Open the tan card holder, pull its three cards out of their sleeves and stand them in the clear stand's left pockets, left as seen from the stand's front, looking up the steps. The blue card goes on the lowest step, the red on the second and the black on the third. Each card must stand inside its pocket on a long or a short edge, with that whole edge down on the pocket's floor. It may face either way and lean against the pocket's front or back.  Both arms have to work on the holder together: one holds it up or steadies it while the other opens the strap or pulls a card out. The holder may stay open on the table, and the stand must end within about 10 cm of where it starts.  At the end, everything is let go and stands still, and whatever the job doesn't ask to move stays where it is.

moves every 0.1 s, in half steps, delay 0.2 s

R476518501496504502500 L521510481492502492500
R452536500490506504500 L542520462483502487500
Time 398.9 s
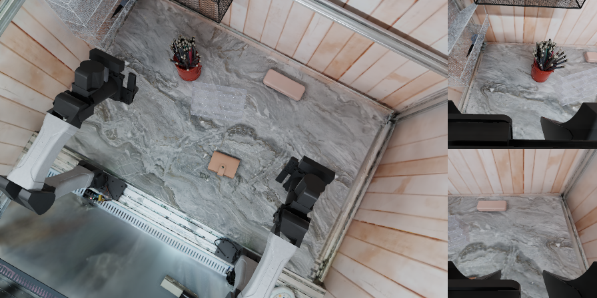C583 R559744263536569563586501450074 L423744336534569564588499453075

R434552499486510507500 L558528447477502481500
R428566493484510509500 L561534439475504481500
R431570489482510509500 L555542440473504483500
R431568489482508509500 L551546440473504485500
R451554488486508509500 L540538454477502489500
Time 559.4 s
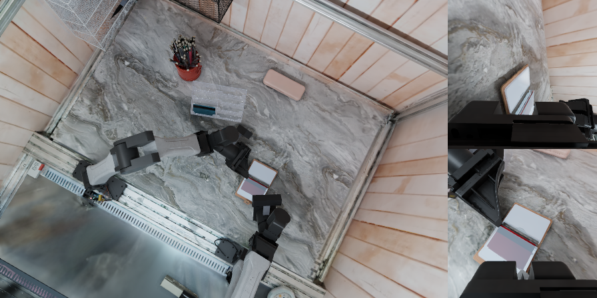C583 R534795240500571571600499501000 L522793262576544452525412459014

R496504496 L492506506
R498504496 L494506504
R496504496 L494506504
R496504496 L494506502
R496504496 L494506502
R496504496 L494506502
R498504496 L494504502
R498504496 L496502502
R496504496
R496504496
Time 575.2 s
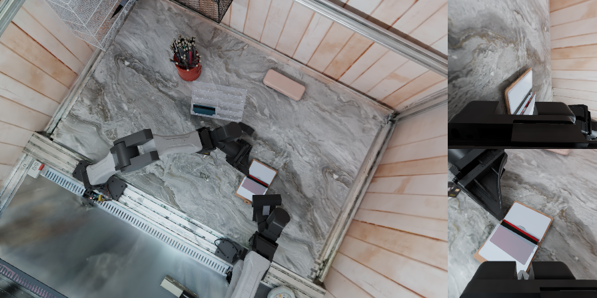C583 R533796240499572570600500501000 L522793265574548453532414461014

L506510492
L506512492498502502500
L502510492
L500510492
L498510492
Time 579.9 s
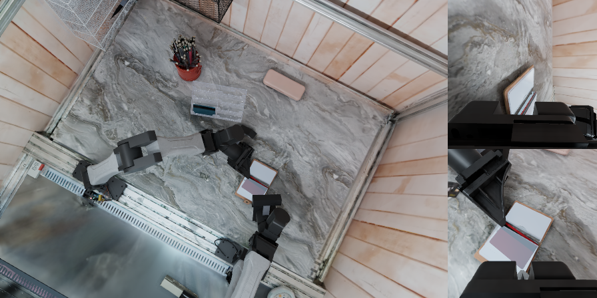C583 R533796240499572570600500501000 L523795262571549450533414462014

L514492501504500492500
L516492501504500492500
L518492499504500492500
L520490499504500490500
L520490499504500490500
L520490499504500490500
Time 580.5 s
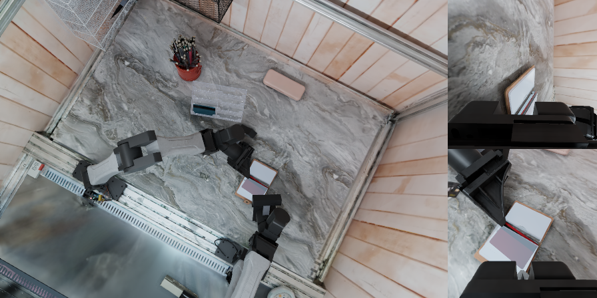C583 R533796240499572570600500501000 L523795262571550450534414462014

L520490499504500490500
L520490499504500490500
L520490499504500490500
L518492499504502490500
L514494495502502492500
L508498494500502494500
L504504494
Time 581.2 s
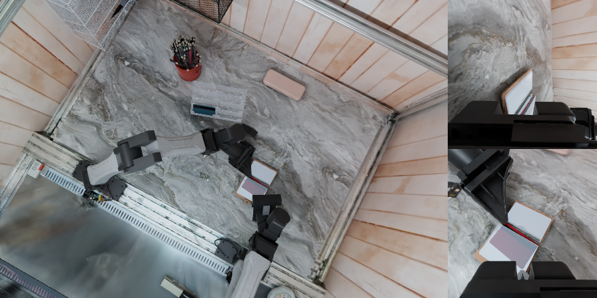C583 R533796240499572570600500501000 L524794263572549452532414461014

L502504496
L500504496
L498504496
L496504496
L496502496
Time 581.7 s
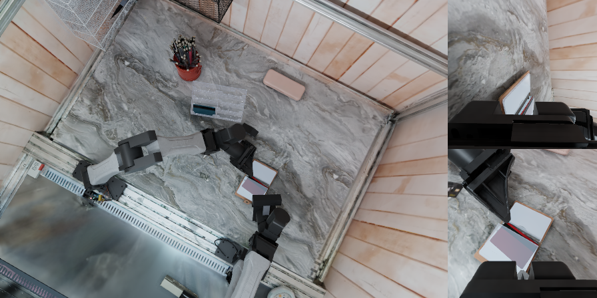C583 R533796240499572570600500501000 L526794264574547452530413460014

L496502496
L496504496
L496504496
L496502496
L496502496
L496502498
L496502498
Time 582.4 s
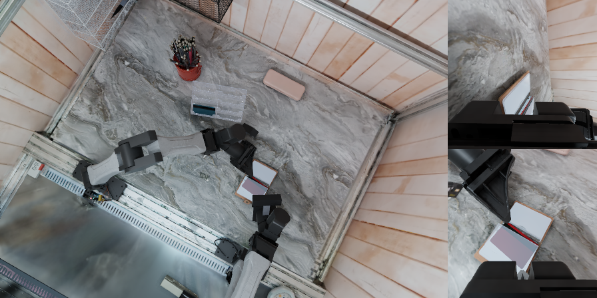C583 R533796240499572570600500501000 L526794263574547452530413460014

L496502498
L496502498
L496502498
L496502498
L498502496
L498502492500502502500
L498502492
L498502492
L500502496500502502495
L500504498500502500495
L500502498502502500495
L504496496502502498495
L504496498502500498495
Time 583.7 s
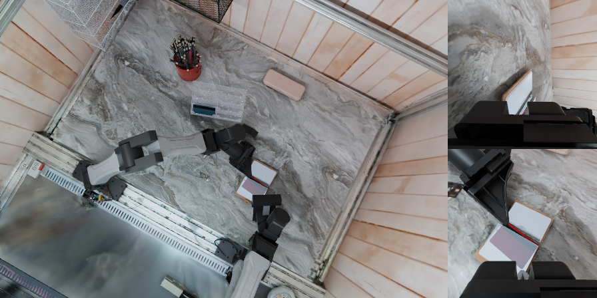C583 R533796240499572570600500501000 L525795263572548451531413461006

L506494498
L506496500
L506496500
L506494500502500496508
L506496500
L506496500
L504496500
L504496500
L504496500
L504496500
L504496500
L504496500
L504498500
L502498500
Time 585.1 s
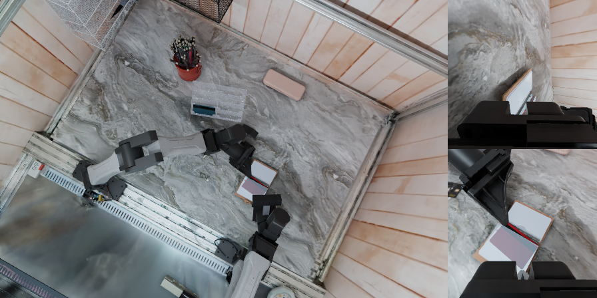C583 R533796240499572570600501501000 L525795263572548451531413461002

hold
hold
L504498504502498500505
L504498510
L507498516
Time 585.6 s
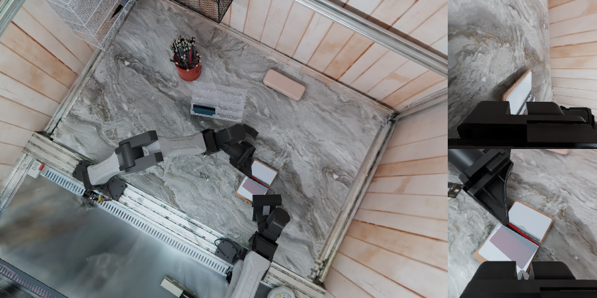C583 R533796240499572570600501500000 L525794263573548451530413461002

L511496520502496498500
L513496523
L511496530
L511496528
L507498526
L503500524
L501502522
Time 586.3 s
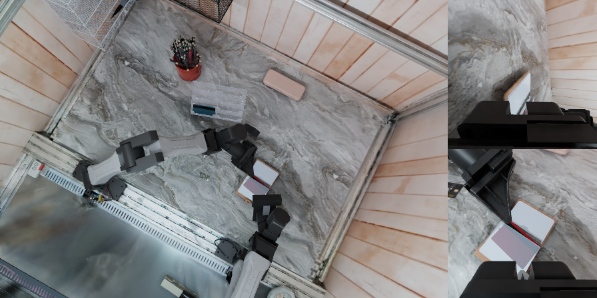C583 R534796240500572570600500500000 L527794263574547451529413460001

L501502522
L499502518
L499502516
L497502514
L497502512
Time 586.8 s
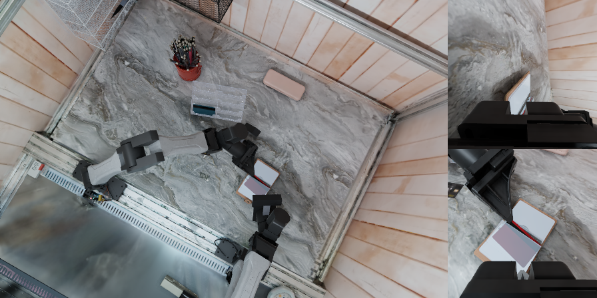C583 R534796240500572570600500500000 L527793264574547451529413460001

L496502508
L496502504
L496502502
L496502502
hold
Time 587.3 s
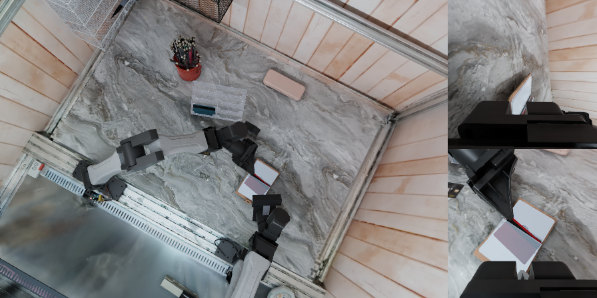C583 R533796240500572570600500500000 L527794265574547452530413460001

hold
R498498496498500500500
R494494490496500502500
R500482492496506502500
R504474490494512502500
R497468520500526500500
R494460552508536494500
R501460560514534491500 L502500494
R503460566518530493500 L502500490
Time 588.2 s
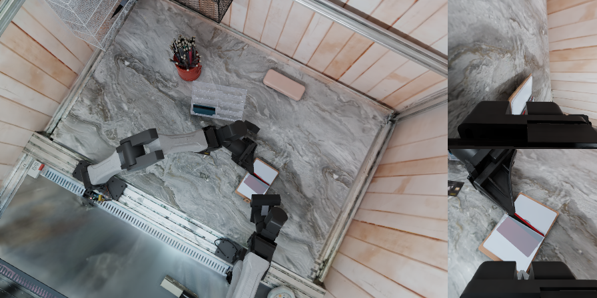C583 R530796238500576565600503497000 L527794267574547452530413461001

R505458568520526493500 L501500488
R497456572522518491500 L502500490
R495456572524514493500 L500500494
R503456564524512495500 L500500494
R501458562524508497500 L500498494
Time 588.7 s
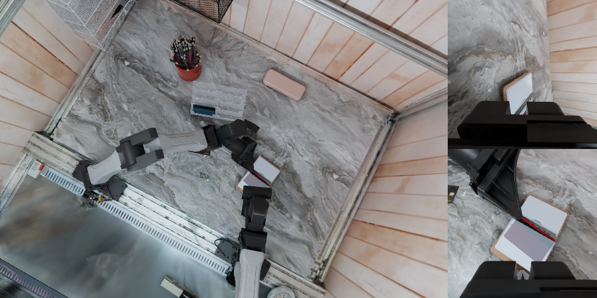C583 R525796242508578562599500487000 L527794267574547453530413460002

R501460562526504497500 L500500494
R497464562524502497500 L500500494
R493466562526500497500 L500498494
R491466562524498499500 L500498494
R489466565526498499500 L500498496
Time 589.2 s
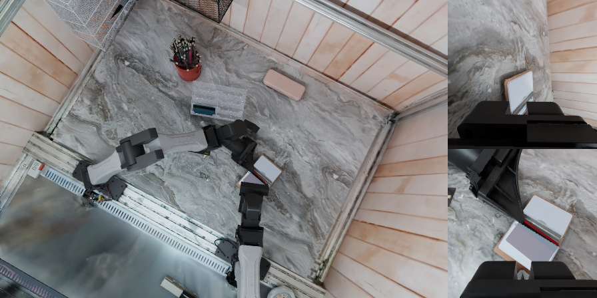C583 R524796244511579561599498484000 L527794267574548453530413460002

R487466563524498501500 L500498496
R489466561526496503500 L500498496
R488466557526496505500 L500498496
R490466554526496507500 L500496496
R490466554524496507500 L500496496
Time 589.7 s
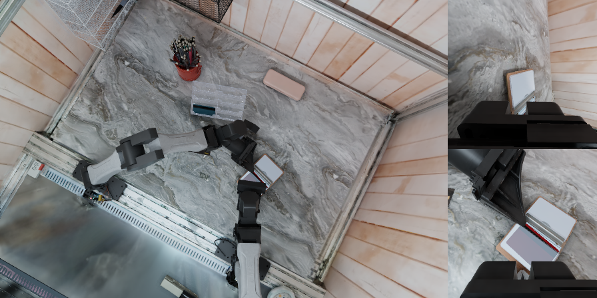C583 R523796246513579560599495484000 L527794267574548453531413460002

R488466555524496507500 L500496496
R488466555526496507500 L502496496
R488466555526496507500 L500496496
R490466554526496507500 L500496496
R490466554526496507500 L502496498
R488466555526496507500
R488466555526496507500
R488466555526496507500
R490466554526496507500
R490466554526496507500
R490466554526496507500
R488466555526496507500
R488466555526496507500
R488466555526496507500
R490466554526496507500
R490466554526496507500
R491444526526496507500
R494424498526496507500
R494430496522496505500
R500448506518498503500 L500500510
R503470518510498502500 L499504522502494500500
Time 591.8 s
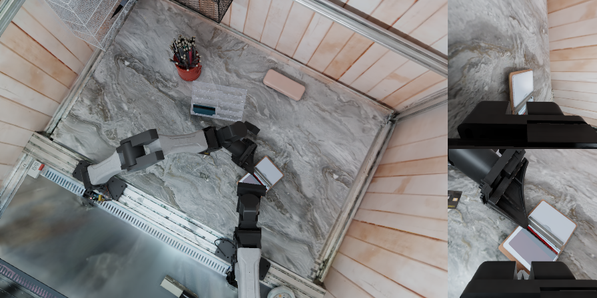C583 R522791244511575565599499485000 L527794264573547451529413461001

R503472524512498499500 L499504522502494500500
R505464532516500497500 L499504520502494500500
R507462534518500497500 L499504520502494500500
R508462536518500497500 L499506514
R507466532518500497500 L498506508
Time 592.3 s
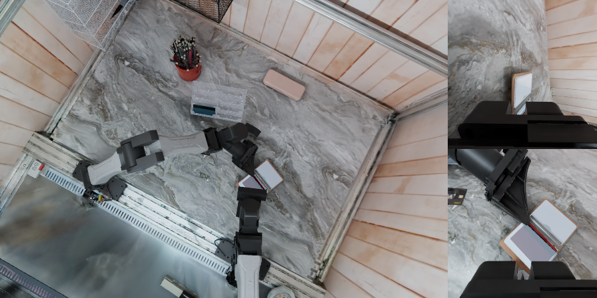C583 R521792242509578562599500486000 L527793265574546451529413461001

R505476524514500497500 L498506502
R503486514508500498500 L496506498
R502494506 L496506498
L498504498
hold
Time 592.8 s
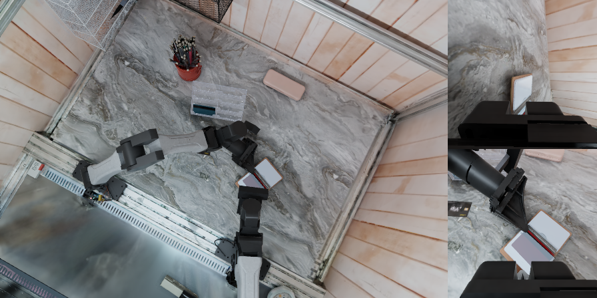C583 R522787246510572568599500486000 L527794266574547452529413461001

hold
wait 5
R497502522502506500500
R494500542506512500500
R494494556510516500500
R498492546512516501500
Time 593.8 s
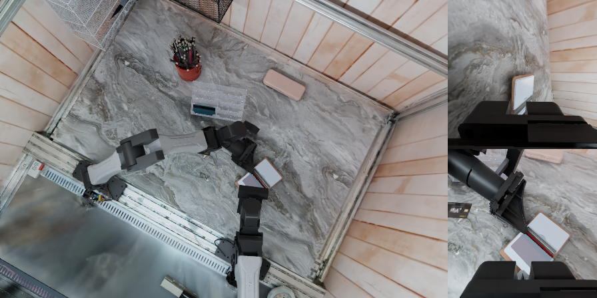C583 R522787247510572568599500485000 L527794266574547453530413461001

R496494540512514503500
R490496538510510504500 L498496498
R484500539506506504500 L498496498
R482500535506504506500 L500496498
R485502529508502506500 L500496498
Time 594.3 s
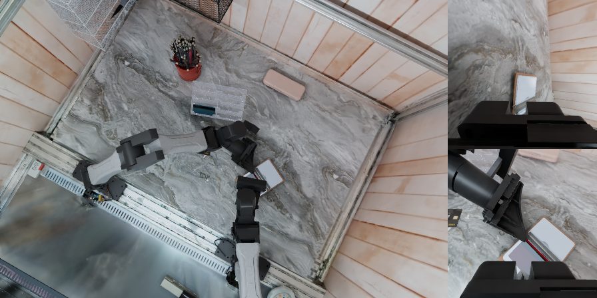C583 R522790252517573566598496479000 L527794266575548453531413461001

R487506521506502506500 L500496498
R491512512504500506500 L500496498
R490518506 L500496498
R490518502500500504500 L500496498
R492516498 L500496498
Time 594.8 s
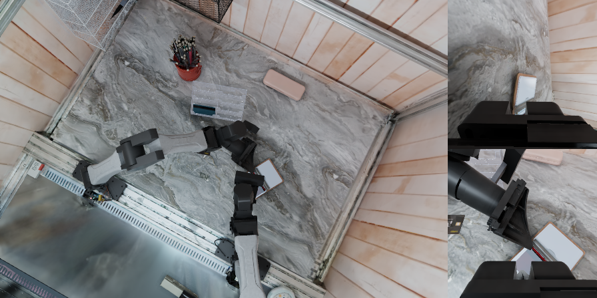C583 R520791257516572568598498479000 L527795267575548454531413461001

R492516492
R494514492
R494514490
R494514490
R494514490
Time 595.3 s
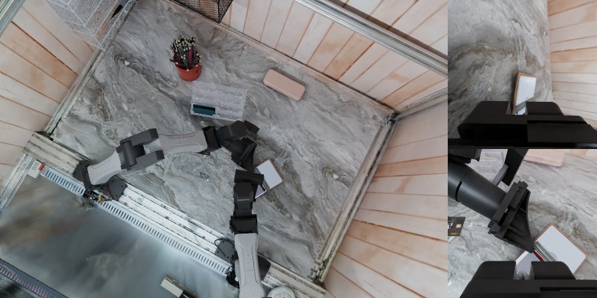C583 R520791258516571568598499479000 L527794266574547453530413461001

R495514488
R498512490
R500510490
R502508492
R502506492
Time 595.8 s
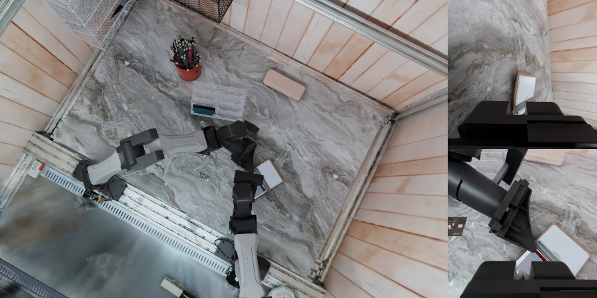C583 R519792258515571569598500479000 L527794266574547453530413461001

R502506494
R502504494
R502504494
R502504494
R502504494
R502504494
R502504494
R502502496
R502502496
R502502496
R502502496
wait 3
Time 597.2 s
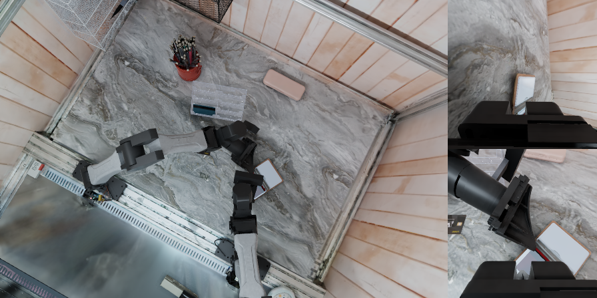C583 R519793257514572568598500479000 L527794266574547453530413461001

hold
hold
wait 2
R500502500
R500506500
R500510500
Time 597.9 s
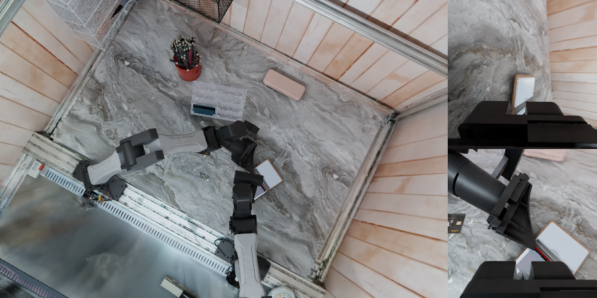C583 R519793257515573567598500479000 L527794266574547453530413461001

R498510502
R498512502
R498512502
R498514500
R496518498
